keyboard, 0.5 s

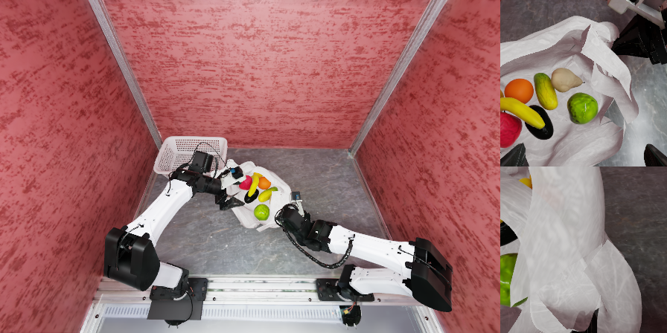R 176 749 377, -2 64 77, 100 -4 6, 0. L -32 649 409, 80 59 13, 17 -1 -99, 88. Camera 883, 1 77 64, 100 -1 0

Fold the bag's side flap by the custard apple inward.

R> d44 r39 s41 k1 q8
